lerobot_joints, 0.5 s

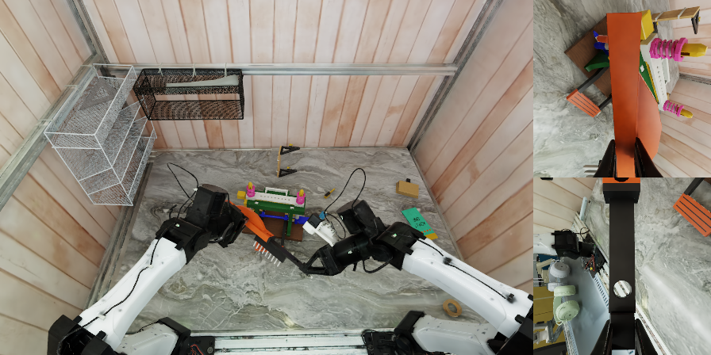R joints 39 67 53 -42 -41 17, 152 -45 184, -10 77 -63, 52 -50 -69, 19. L joints -27 67 56 -35 12 -79, 283 124 194, 51 -49 -71, 52 -48 71, 16. Camera -123 71 887, 63 -2 -78, -2 -100 0
{"right_j1.pos": 38.6, "right_j2.pos": 67.4, "right_j3.pos": 52.7, "right_j4.pos": -42.1, "right_j5.pos": -40.6, "right_j6.pos": 16.6, "right_grip.pos": 21, "left_j1.pos": -27.1, "left_j2.pos": 66.7, "left_j3.pos": 55.6, "left_j4.pos": -35.2, "left_j5.pos": 11.7, "left_j6.pos": -78.8, "left_grip.pos": 17}

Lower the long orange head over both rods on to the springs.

{"right_j1.pos": 38.6, "right_j2.pos": 71.9, "right_j3.pos": 55.6, "right_j4.pos": -40.2, "right_j5.pos": -41.1, "right_j6.pos": 16.7, "right_grip.pos": 0, "left_j1.pos": -27.4, "left_j2.pos": 66.5, "left_j3.pos": 55.5, "left_j4.pos": -35.0, "left_j5.pos": 11.1, "left_j6.pos": -79.2, "left_grip.pos": 0}
